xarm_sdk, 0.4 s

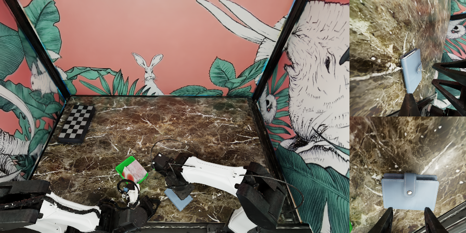R 153 -102 71, 8 -5 -100, -73 -68 -3, 43. L 103 -13 61, 55 -61 -57, 28 -50 82, 0. Camera -128 -75 881, 63 -1 -77, 0 -100 1
right.set_servo_cartesian([152.5, -102.5, 70.8, -178.5, -5.1, -47.3])
right.set_gripper_position(388)
left.set_servo_cartesian([102.7, -13.3, 61.3, 124.9, -6.0, 37.9])
left.set_gripper_position(0)

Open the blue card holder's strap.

right.set_servo_cartesian([147.0, -107.3, 72.3, -180.7, -5.7, -47.1])
right.set_gripper_position(383)
left.set_servo_cartesian([96.3, -32.8, 65.1, 121.2, -1.7, 40.8])
